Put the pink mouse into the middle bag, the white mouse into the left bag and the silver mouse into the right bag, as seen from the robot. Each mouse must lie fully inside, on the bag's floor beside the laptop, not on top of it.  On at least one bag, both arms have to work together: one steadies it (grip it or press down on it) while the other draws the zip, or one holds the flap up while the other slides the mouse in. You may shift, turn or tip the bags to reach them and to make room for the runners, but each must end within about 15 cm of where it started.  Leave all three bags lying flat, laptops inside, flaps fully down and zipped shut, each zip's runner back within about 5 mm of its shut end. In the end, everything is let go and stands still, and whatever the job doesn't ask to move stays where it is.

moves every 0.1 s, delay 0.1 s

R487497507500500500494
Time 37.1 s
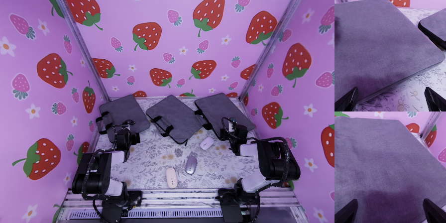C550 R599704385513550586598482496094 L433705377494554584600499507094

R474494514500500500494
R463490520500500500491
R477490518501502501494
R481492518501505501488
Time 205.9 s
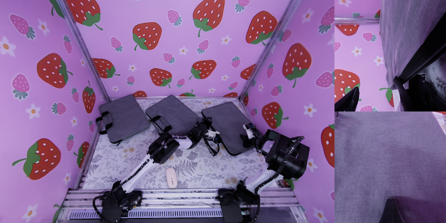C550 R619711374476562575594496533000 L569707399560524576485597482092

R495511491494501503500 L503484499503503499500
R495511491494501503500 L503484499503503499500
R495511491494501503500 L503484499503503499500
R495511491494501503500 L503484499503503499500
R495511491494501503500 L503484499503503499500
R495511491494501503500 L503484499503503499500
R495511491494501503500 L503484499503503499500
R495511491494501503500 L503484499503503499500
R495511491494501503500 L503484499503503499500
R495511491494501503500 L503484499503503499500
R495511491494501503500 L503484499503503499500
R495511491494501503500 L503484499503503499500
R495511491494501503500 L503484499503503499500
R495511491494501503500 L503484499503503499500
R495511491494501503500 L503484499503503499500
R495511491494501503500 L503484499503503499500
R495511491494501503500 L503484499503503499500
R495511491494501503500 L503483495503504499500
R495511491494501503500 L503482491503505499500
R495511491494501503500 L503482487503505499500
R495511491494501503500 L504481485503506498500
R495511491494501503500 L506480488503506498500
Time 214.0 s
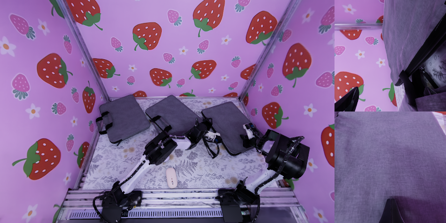C550 R619711374476562575594496533000 L568702393563526573482596481092

R495511491494501503500 L506513515503497499500
R495511491494501503500 L504512515502497499500
R495511491494501503500 L502512512502497499500
R495511491494501503500 L501511512
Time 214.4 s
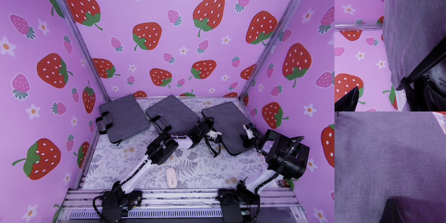C550 R619711374476561575594496533000 L571703395563525573482597482093

R495511491494501503500 L500511512
R495511491494501503500 L500511513
R495511491494501503500 L501511513
R495511491494501503500 L503511513
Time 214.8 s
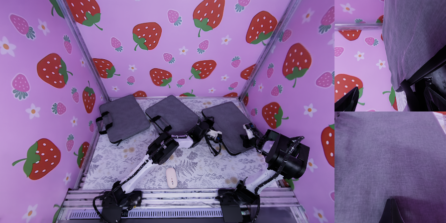C550 R619711374476561575594496533000 L572703397563525574482597482093

R496511491494501503500 L503511512
R495511491493501503500 L501511509
R495511491493501503500 L500511506
R495511491493501503500 L500510504
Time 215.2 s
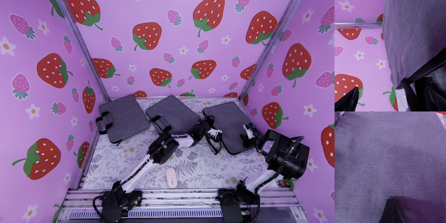C550 R619711374476561575594496533000 L572703399562525574482597482093

R495511491494501503500 L500511504
R495511491494501503500 L500510504
R496511491494501503500 L500510503
R496511491494501503500 L500510501
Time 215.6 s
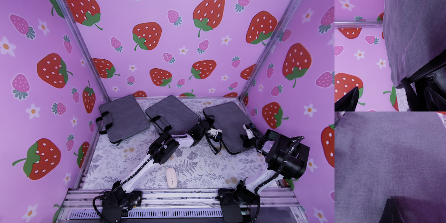C550 R619711374476561575594496533000 L572703400561523575484597483093

R496511491494501503500 L500510500
R496511491494501503500 L500510499
R496511491494501503500 L498511498498500503500
R495511491494501503500 L498510498498500503500
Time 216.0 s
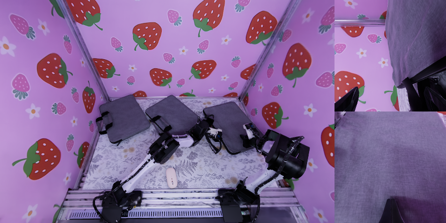C550 R619711374476561575594496533000 L572703401561520576486598485093

R496511491494501503500 L498510498498500503500
R496511491494501503500 L498510498498500503500
R496511491494501503500 L497504496498502503500
R496511491494501503500 L496497494498503503500
R496511491494501503500 L494494490498505503500
R496511491494501503500 L493486486499508502500
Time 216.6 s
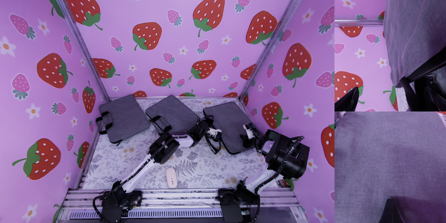C550 R619711374476561575594496533000 L571707400562524575483597482092

R496506492494501503500 L491474484501510499500
R497501494494501502500 L489473481502512499500
R497497495494501503500 L487471480504512497500
R498493496494501502500 L487469479504513497500
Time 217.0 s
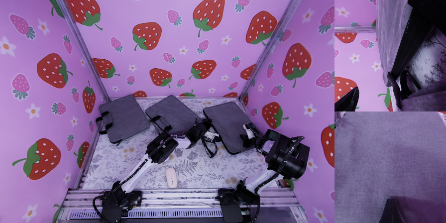C550 R618711374475562574594498533000 L567708394568528568479596481092

R499489499495501501500 L487468474505513496500
R501484502 L488466469505514496500
R503475504 L488464465505514496500
R504466506 L489462463505515495500
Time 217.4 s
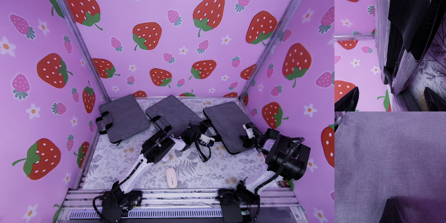C550 R617711372473567569594505533000 L561708385575530559477595481092

R504456509504501497500 L489461463506515495500
R503448514507500495500 L489459463507515494500
R501446524508506494506 L489459463507514493500
R498446531508513493506 L489460462507514493500
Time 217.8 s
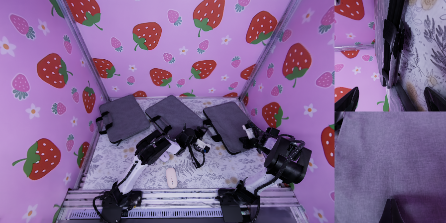C550 R614709368471574561595513529000 L556706373582531549474595483092

R494452534507519493508 L494462474507511493500
R494457535506523494506 L499465486507507494500
R496460535505526495506 L503467495507504494500
R496462534505527496500 L502471496506503495500
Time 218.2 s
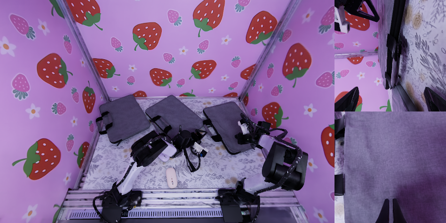C550 R606707371483582555598512513007 L554704368586528543476596485092

R496460536506528496505 L501472497505502496500
R496454541508529495500 L501473497505502496500
R495451544509529496505 L501476498505502496500
R493454543509529497500 L500485499503501498500
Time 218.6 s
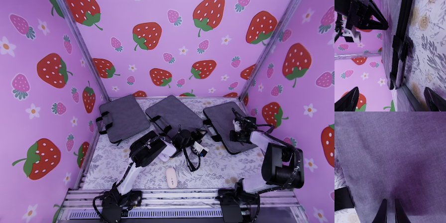C550 R599707373498589546599508490013 L554697368587524543479597489092

R491460541508529498506 L499497499
R488463538507529499500 L499504499
R486463538507529500505 L499505500
R485463538507529501500 L500503500
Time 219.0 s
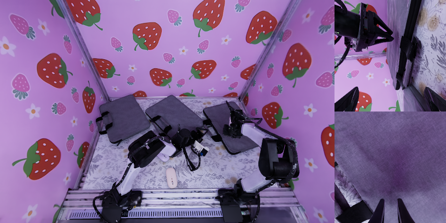C550 R593705376511593534594501466020 L554696367588522543479597491092

R483464538507529501505 L500503500
R481466536507529502500 L500503500
R480469534506529502505 L499503501
R480471533506529503500 L500503500
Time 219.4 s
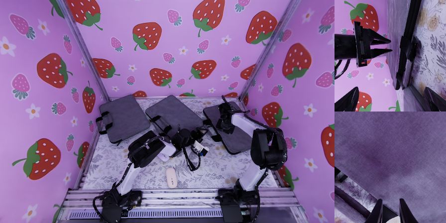C550 R587703381520596522583495445026 L554696367588523542479597491092

R481476533506529504500 L500502500
R480480532507528505500
R481486531508528506500
R481489533509528508500
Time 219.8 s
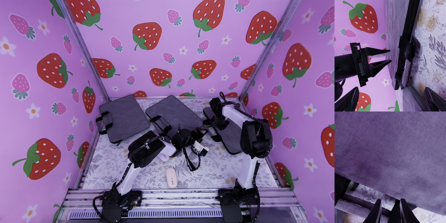C550 R581704386524597509566490426027 L554697367587523542479597490092

R482491533510526508500
R482491533510524509500
R481490532511520510500
R483486529512514509500
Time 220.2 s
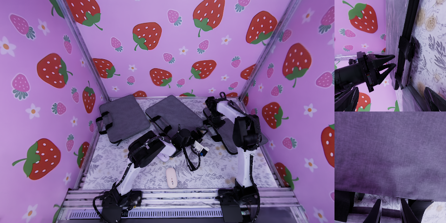C550 R579708389524597499547487413027 L554697367587524542478597490092

R484486528513511508500
R484485529513510508500
R483486532513509508500
R483488533513509508500
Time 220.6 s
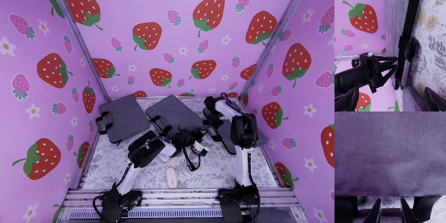C550 R578710389522597496538487408027 L554697367587524542478597490092

R483488531512509508500
R484487531512509508500
R485485529513506507500
R487483527513504507500
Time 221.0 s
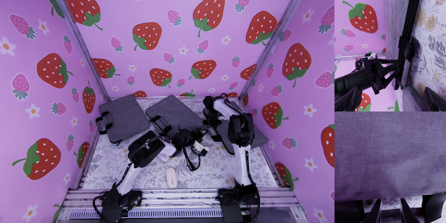C550 R576712391520598493531487406027 L554697367587524542478597490092

R488482526513502506500
R489482527514501506500
R489482528514501506500
R489482528514501506500
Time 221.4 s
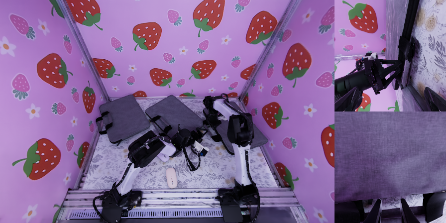C550 R576711391519598492529487405027 L554697367587524542478597490092

R490483527514501505500
R493486521511500504500
R495490514508500502500
R497490509506500501500
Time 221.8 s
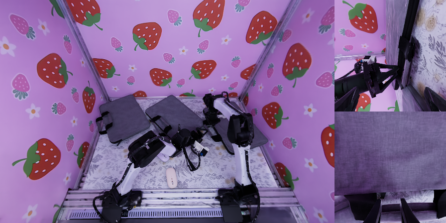C550 R574710396515599500529496404027 L554697367587524542479597490092

R498491506504500501500
R500492503
R501494501
R501497499
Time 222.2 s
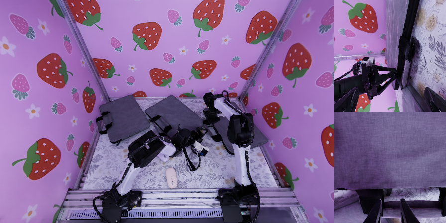C550 R573707398514599504529500404027 L554697367587524542479597490092

R502500498
R502501498
R502501498
R501501498
R501501498
R500501498
R500501498
R500501498
R501501498
R501501498
R497499505505499501522
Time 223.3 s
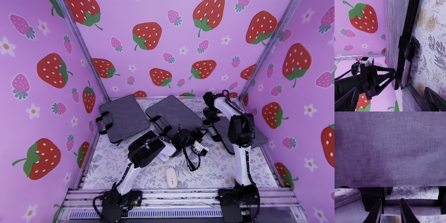C550 R573707398514599505529500404027 L554697367587524542479597490092

R494496512511499503522
R491494519516499504531
R488491526520500506520
R489494524517500505510
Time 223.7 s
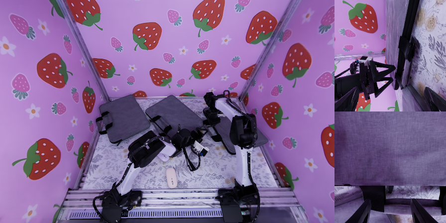C550 R572705399512598513529509405068 L554697367587524542479597490092

R488496524516499505520
R489498523515500505520
R489498521514500504511
R490497518512500504500
